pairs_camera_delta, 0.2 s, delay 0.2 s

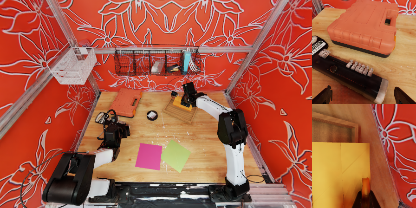R 214 -36 923, 1 -4 100, 37 -93 -4, 8. L -235 148 813, -10 -37 93, 99 -11 6, 87. Camera 790, -1 -65 -76

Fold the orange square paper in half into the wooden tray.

R: position x=-7 y=+22 z=+31 rotation rx=-4.5 ry=-3.9 rz=+2.4 grip=-8 | L: position x=+0 y=+0 z=+0
